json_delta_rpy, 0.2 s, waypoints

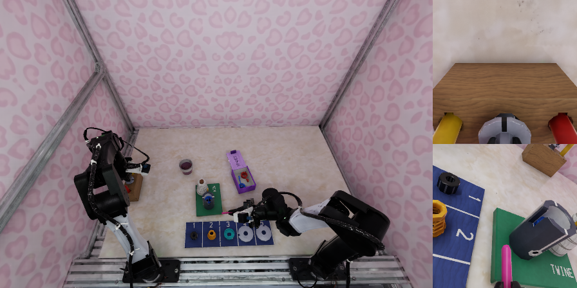R 190 2 82, 15 92 -36, 86 6 50, 6. L 343 455 106, -1 1 -100, -100 -4 1, 12. Camera -115 61 884, 64 0 -77, -1 -100 -1

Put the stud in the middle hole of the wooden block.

{"right": {"rotation": {"roll": 0.0, "pitch": 0.0, "yaw": -0.1}, "grip": 0.00}, "left": {"position": {"x": 0.3, "y": 1.7, "z": -9.3}, "rotation": {"roll": 0.0, "pitch": 0.0, "yaw": 0.1}, "grip": 0.00}}
